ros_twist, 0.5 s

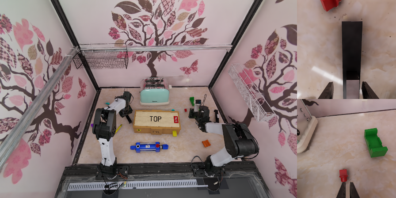R 412 -279 86, 87 8 -48, 2 -99 -12, 7. L 411 257 40, 20 13 -97, 51 -86 -1, 39. Camera -128 71 888, 64 -1 -77, -2 -100 -1

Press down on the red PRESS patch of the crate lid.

right_twist: {linear: {x: -0.007, y: 0.112, z: 0.070}, angular: {x: 0.07, y: 0.60, z: 0.04}}
right_gripper: {position: 0.000}
left_twist: {linear: {x: -0.024, y: -0.037, z: 0.061}, angular: {x: -0.56, y: -0.14, z: -0.07}}
left_gripper: {position: 0.039}
